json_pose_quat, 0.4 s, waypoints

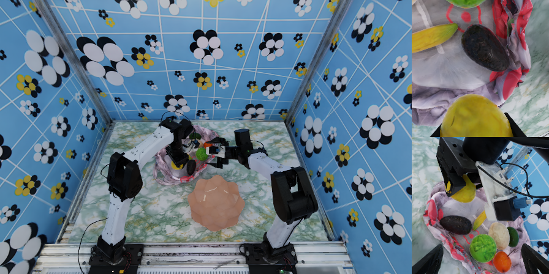R 385 -63 162, 27 88 -40, 87 -5 49, 92. L 366 81 109, -2 2 -100, -81 -58 1, 56. Camera -116 -48 888, 64 0 -77, 0 -100 0
{"right": {"position": [0.385, -0.063, 0.162], "rotation": [0.189, -0.509, -0.663, -0.516], "gripper": 0.092}, "left": {"position": [0.366, 0.081, 0.109], "rotation": [0.002, -0.889, 0.458, 0.013], "gripper": 0.056}}

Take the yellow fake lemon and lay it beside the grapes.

{"right": {"position": [0.381, -0.056, 0.189], "rotation": [0.195, -0.472, -0.663, -0.548], "gripper": 0.093}, "left": {"position": [0.365, 0.081, 0.123], "rotation": [0.000, -0.889, 0.458, 0.003], "gripper": 0.015}}
